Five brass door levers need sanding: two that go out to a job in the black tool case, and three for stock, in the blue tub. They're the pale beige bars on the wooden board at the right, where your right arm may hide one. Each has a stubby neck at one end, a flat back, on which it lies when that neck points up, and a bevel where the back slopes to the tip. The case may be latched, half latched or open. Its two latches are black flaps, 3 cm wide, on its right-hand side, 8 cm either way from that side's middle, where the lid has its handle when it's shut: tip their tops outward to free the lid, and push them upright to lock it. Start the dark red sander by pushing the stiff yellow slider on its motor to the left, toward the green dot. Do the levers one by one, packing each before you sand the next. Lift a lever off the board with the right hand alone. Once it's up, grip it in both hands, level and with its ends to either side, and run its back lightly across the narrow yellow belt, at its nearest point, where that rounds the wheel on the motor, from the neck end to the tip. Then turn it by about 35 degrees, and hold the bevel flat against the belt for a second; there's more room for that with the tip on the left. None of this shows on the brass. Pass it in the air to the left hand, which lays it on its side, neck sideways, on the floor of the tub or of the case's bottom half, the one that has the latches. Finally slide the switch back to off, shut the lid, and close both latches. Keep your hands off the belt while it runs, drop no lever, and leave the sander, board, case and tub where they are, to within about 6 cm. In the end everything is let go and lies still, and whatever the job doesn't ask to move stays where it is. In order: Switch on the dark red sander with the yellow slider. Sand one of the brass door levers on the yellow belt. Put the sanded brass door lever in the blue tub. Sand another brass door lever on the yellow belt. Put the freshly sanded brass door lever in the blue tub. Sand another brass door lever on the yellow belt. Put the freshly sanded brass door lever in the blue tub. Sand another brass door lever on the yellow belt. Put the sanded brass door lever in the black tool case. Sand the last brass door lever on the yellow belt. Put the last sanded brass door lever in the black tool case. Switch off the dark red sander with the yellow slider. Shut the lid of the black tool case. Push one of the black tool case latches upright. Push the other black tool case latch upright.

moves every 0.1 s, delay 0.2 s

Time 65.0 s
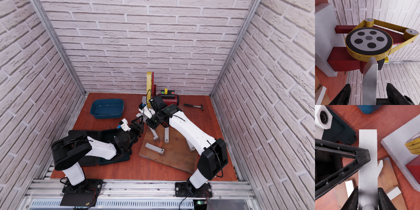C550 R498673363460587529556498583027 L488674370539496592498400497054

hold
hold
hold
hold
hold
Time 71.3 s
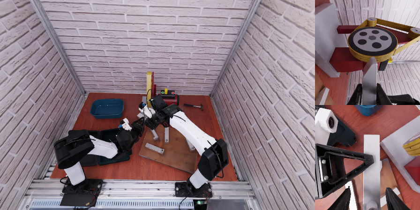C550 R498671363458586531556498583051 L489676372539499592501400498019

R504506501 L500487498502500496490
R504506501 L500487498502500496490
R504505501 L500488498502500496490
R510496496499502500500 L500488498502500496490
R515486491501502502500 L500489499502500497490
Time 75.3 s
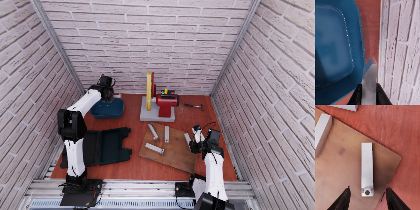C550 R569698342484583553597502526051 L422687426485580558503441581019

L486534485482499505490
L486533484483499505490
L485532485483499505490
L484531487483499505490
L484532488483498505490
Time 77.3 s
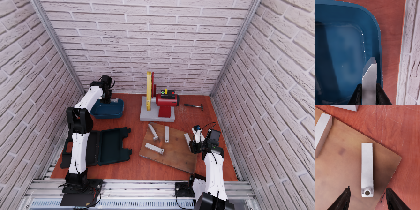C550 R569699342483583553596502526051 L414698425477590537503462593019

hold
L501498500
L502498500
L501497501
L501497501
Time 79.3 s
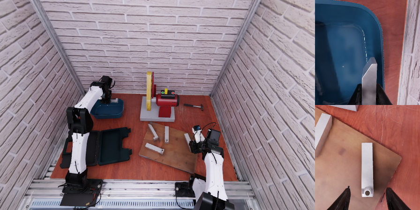C550 R569699342483583553596502526051 L414699425477590537503463593019

L501497500
L500497500
L500497501
L500498501
hold
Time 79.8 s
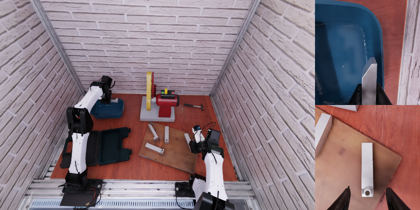C550 R569699342483583553596502526051 L414699425477590537503463593019

hold
hold
hold
hold
hold
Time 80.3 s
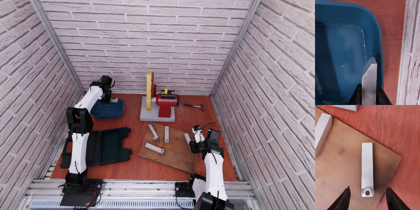C550 R569699342483583553596502526052 L414698425477590537503462593019

hold
hold
hold
hold
hold
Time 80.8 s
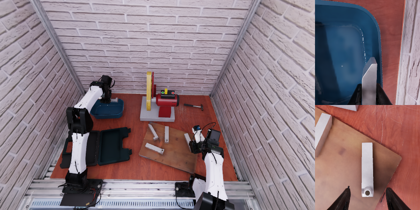C550 R569699342483583553596502526052 L414698425477590538503462592019

hold
hold
hold
hold
hold
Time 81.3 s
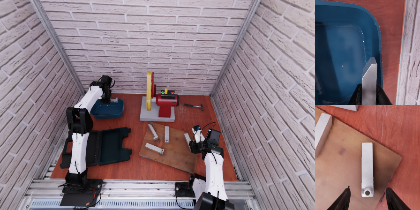C550 R569699342483583553596502526052 L414698425477590537503462593019

hold
hold
hold
hold
hold
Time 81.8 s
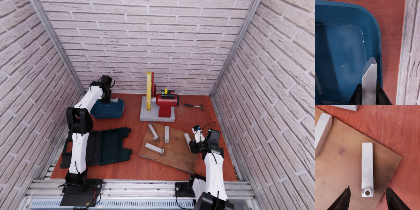C550 R569699342483583553596502526052 L414698425477590537503462593019

hold
hold
hold
hold
hold
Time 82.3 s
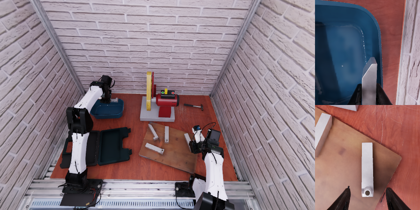C550 R569699342483583553596502526052 L414698425477590537503462593019

hold
hold
hold
hold
hold
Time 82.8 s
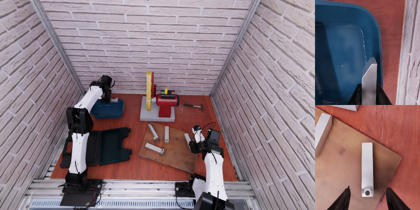C550 R569699342483583553596502526052 L414698425477590537503462593019

hold
hold
hold
R499509502 L501513500498500499490
R498518504 L502525501497501499490
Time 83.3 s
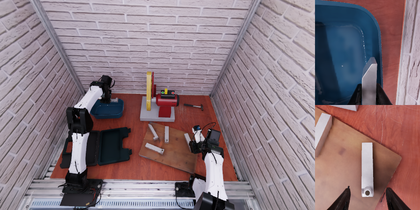C550 R569699342483583553596502526052 L414698425477590537503462593019

R498524506 L504536502495501499490
R499522509501500499500 L505546502494501499490
R499513512503499499500 L505548501493501499490
R500510512504500499500 L504546499493501499490
R500510511504500499500 L504539498495501499490
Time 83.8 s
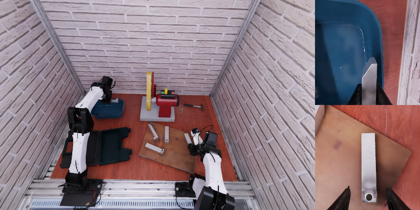C550 R569707340483585550596504526052 L414702426477590537503463593019

R499508508504500499500 L503531498496501499490
R499507508503500499500 L503529498496501499490
R500505508503500500500 L503527498497501499490
R499506507 L503529498496501499490
R499504506 L503529496496501499490
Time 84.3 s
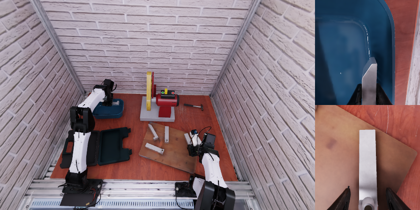C550 R569712342484585551596503526052 L414708426477591535503465594019

R499501505 L503528496496501499490
R499498506 L502529496496501499490
R498498505 L503529496496501499490
R498499504 L503527496496501499490
R498499503 L502526496496501499490
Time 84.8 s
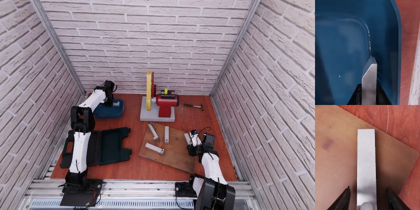C550 R569714342484584551596502526052 L414711427477591535503465594019

R498500503 L502525495496501499490
R498500502 L502524495495501499490
R498500501 L503524494495501499490
L503522495495501499490
L502519495496501499490
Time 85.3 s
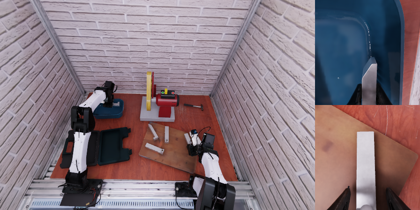C550 R569714343484584552597502526052 L414713427477591535503465594019

L502513496497500499490
L501506497
hold
hold
hold
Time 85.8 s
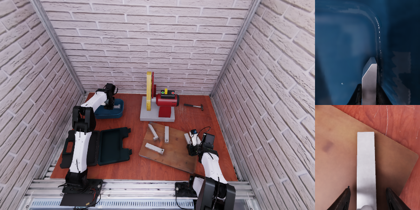C550 R569714343484584552597502526052 L415718426478592531503469595019

hold
hold
hold
hold
hold
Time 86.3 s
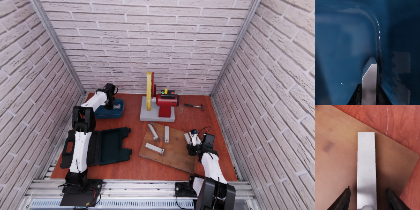C550 R569714343484584552597502526052 L415719426478592531503468595019

L500498500
L500498500
hold
L500498500
L500498500
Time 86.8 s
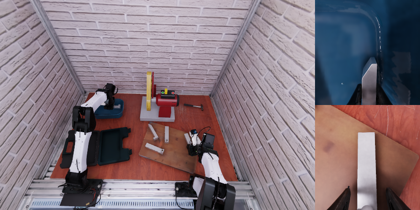C550 R569713343484584553597502526052 L415719425478592531503469595019

L500498501
L500498501
L500498501
L500498500
L500498500
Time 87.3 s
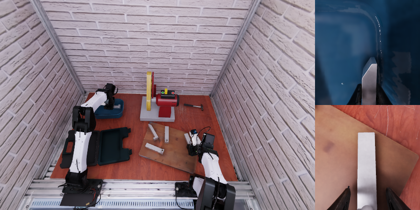C550 R569713343484583553597502526052 L415719425478592531503469595019

L500498500
hold
hold
L500498501
hold
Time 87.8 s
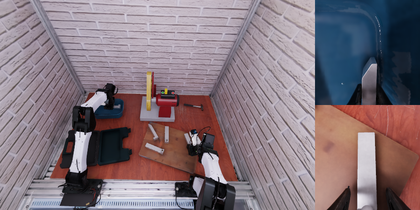C550 R569713343484583553597502526052 L415719425478592531503469595019

L500498501
L500498501
L500498501
L500498501
L500498501
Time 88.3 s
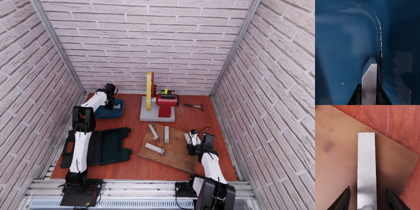C550 R569713343484583553597502526052 L415719425478593531503469595019

L500498501
L500498501
L500498501
L500498501
L500498501
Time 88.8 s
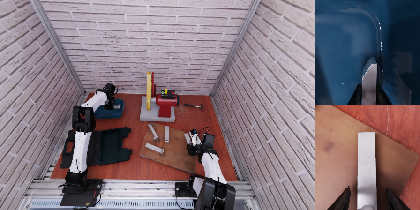C550 R569713343484584553597502526052 L415719425478592531503469595019

L500498501
L500498501
L500498501
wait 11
R499499500501500500460 L499499501500500500514
R498499500501500500460 L499499501501500500514
R498499500501500500467 L499499500500500500512
R500499500500500500474 L499504496
R500499501500501500474 L498499494498500500500
R501499501500501500474 L498490493499500500500
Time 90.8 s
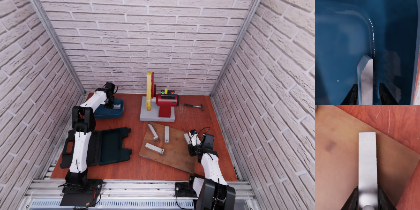C550 R568713343483583553596502527027 L415716427478591534503466594032

L499476493501500500500
L500464492502500500500
L499472493
R499486502501500499490 L499469493501500501500
R497474503502499498490 L499465493502500501500
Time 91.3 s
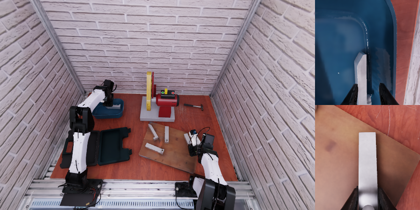C550 R568713343484583553596502527027 L415709427479590537502463593032

R490456507506496495490 L501457489503501500500
R486439514512494492490 L503448488506502500500
R480439520518492489490 L510453482510505498540
R477448520520491487490 L516464476512508496540
R475462518520492486490 L521484471512510495525
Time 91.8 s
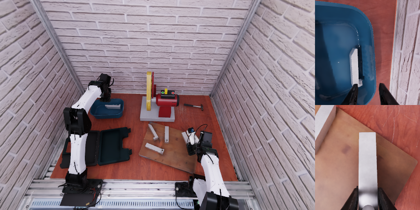C550 R564706342483584552595499532027 L415693426479588543502456590032

R476467520521493486490 L526494477514512493505
R477466524524494486490 L528499483516513493500
R478465527527494487490 L530499485517514492500
R477464528529494487490 L530495486518515492500
R476462530530494488490 L530492485519515491500
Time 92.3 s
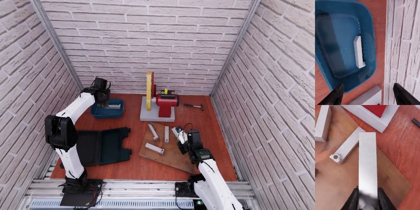C550 R548695346483576563583476551027 L421682411489580559508442581075

R474458531532493488490 L530491484519515491500
R473456532532493488490 L531491483519515492500
R472455531532493489490 L532491483519515492500
R470454530533493490490 L531491482519515492500
R469452530533492491490 L530491481519515492500
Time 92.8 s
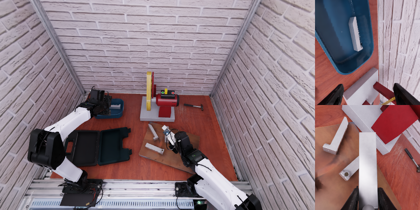C550 R535690350481564575566452558027 L430679400506567574512426566075

R468451529533492491490 L530491480519515492500
R468448529533491492490 L531490479519515492500
R467447527533491493490 L531490478519515492500
R466447527533491494490 L530489477519514492500
R465448527533490494490 L530488477520514492500
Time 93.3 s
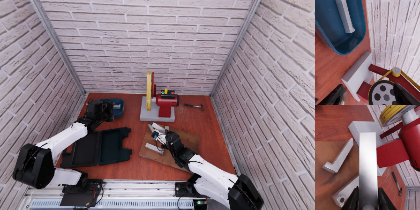C550 R522686356476550583543429555027 L440677389523550584513413548075

R464447529533490494490 L529487476520514492500
R464444530534489495490 L529486475520514492500
R460440531534487497490 L528485474520514492500
R468437525530490502490 L521487483515511494500
R467433527531490503490 L520488482516511494500
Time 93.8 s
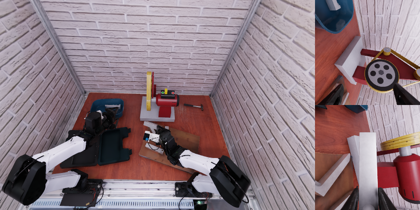C550 R509685363469538587518412545027 L449674378539530587510405528075

R467434529531489502490 L522488480516511494500
R463439534532488500490 L525491472517513494500
R464443533531487499490 L527489478517512494500
R467443531531488499490 L526486485517511494500
R473443525529490501490 L524488498514508495500
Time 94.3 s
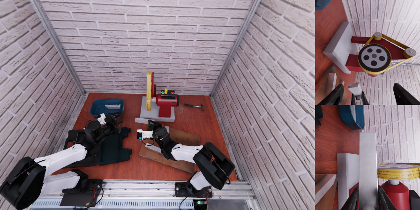C550 R497680369457527586503405531027 L456672371550515585506401514075

R478443520527492503490 L522494506510506497500
R488448514522495505490 L520496512507504499500
R494452511518498507490 L519492515506503499500
R499455509516500508490 L515488512507503499500
R500456510514501509490 L513491510506502499500
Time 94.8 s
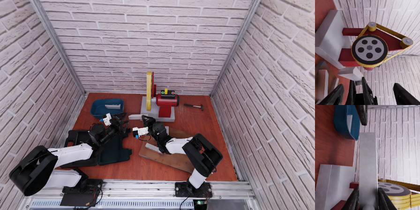C550 R486676376446518582490402515027 L465671371557504582501400504075

R500457510514502509490 L512497509504502500500
R501457510514502509490 L512499510503502500500
R501460509513502509490 L510499509503502501500
R501468505510501508490 L509500508503502501500
R500478502507501506490 L509501508503502501500
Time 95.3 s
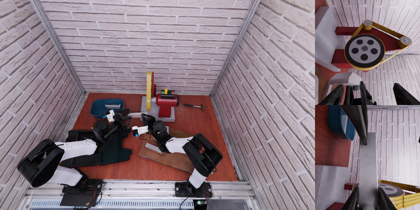C550 R486672377446512583491401509027 L469668375558501581500400501075

R500486500505501504490 L510502508503502501500
R501492500503501503490 L510502507503502501500
R500496500 L508500505503502500500
L506500503503501500500
R500502500 L505500502503501500500
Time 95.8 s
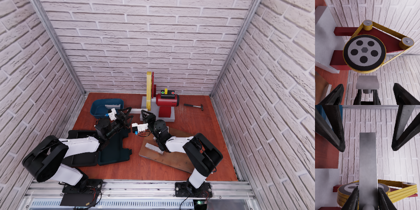C550 R486665378446502584498400501027 L471668378558501581500400501075

R501503500 L504501501503501501500
R501503501 L504502501502502501500
R501503500 L504502501502502501500
R500503500 L504501501
R500502500 L503500500
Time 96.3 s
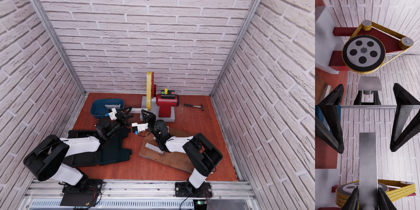C550 R486664378446501584498400501027 L472668378558500581500400500075

R500502500 L502498499
R500502500 L501499499
R500502500
R500502500
R500502500
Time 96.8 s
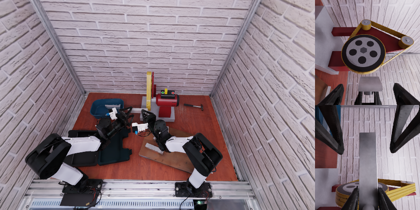C550 R486664378446501584498400501027 L472668379559499581500400498075

R500502500
hold
hold
hold
hold
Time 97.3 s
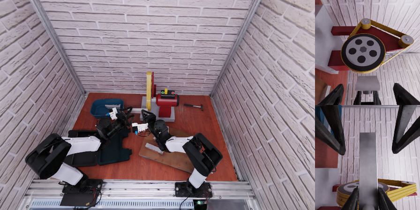C550 R486665378446502584498400501027 L473668379559499580500400498075

hold
hold
hold
hold
hold
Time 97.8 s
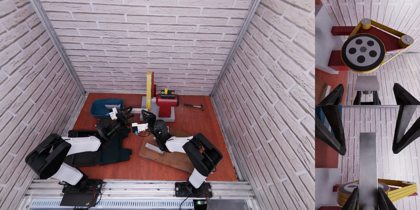C550 R486665378446503584498400502027 L473668379559499580500400498075

hold
hold
hold
hold
hold
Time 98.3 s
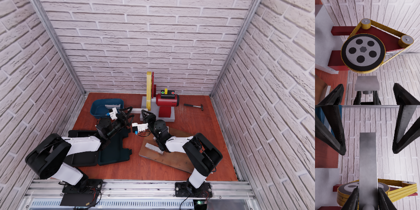C550 R486665378446503584498400502027 L473668379559499580500400498075

hold
hold
hold
hold
hold
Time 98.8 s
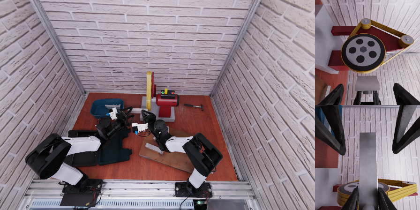C550 R486665378446503584498400502027 L473668379559499580500400498075

hold
hold
hold
hold
hold
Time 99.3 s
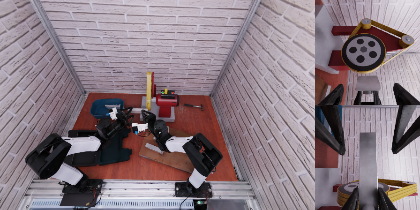C550 R486665378446503584498400502027 L473668379559499580501400499076

hold
hold
hold
hold
hold
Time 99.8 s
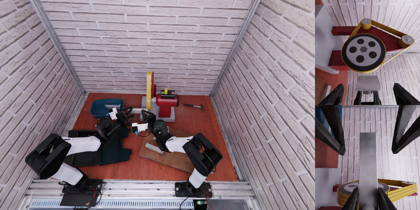C550 R486665378446503584498400502027 L473668379559499580501400499076

hold
hold
hold
hold
hold
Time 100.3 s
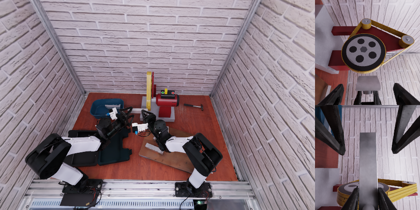C550 R486665378446503584498400502027 L473668379559499580501400499076

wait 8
L500500500500500500495
L500500500500500500495
L500500500500500500495
L500500500500500500495
L500500500500500500495
L500500500500500500495
L500500500500500500495
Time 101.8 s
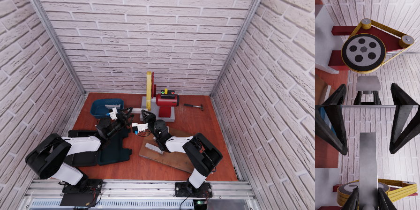C550 R486665378446503584498400502027 L473668379559499580501400499067

L500500500500500500495
L500500500500500500495
L500500500500500500495
L500500500500500500495
L500500500500500500495
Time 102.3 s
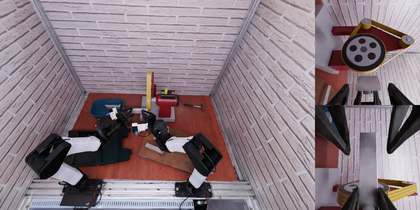C550 R486665378446503584498400502027 L473668379559499580501400499058

L500500500500500500495
L500500500500500500495
L500500500500500500495
L500500500500500500495
L500500500500500500495
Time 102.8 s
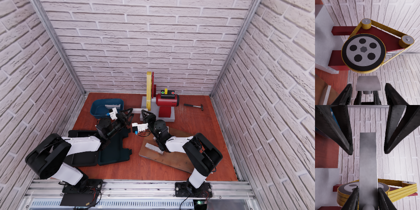C550 R486665378446503584498400502027 L473668379559499580501400499049

L500500500500500500495
L500500500500500500495
L501500500500500500495
L500500500500500500495
L500500500500500500495
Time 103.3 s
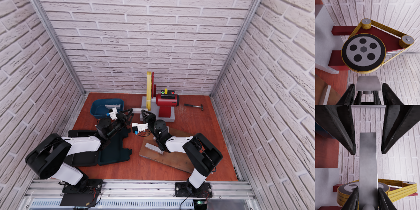C550 R486665378446503584498400502027 L473668379559499580501400499040

L500500500500500500495
L500500500500500500495
L500499500500500500495
L500499500500500500495
L500500500500500500495
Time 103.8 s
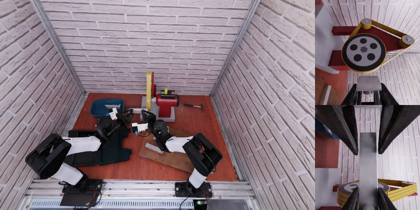C550 R486665378446503584498400502027 L473668379559499580501400499031

L500499500501500500495
L500499500501500500495
L500499500501500500495
L500499500501500500509
hold
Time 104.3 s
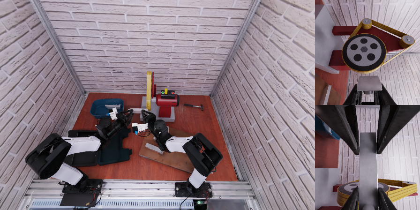C550 R486665378446503584498400502027 L473668379559500580501400499027

hold
hold
hold
hold
hold
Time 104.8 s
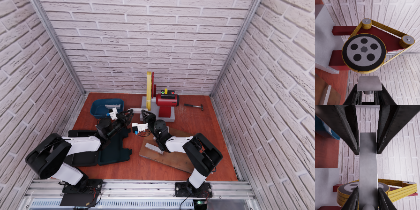C550 R486665378446503584498400502027 L473668379559499580501400499027

hold
hold
hold
hold
hold
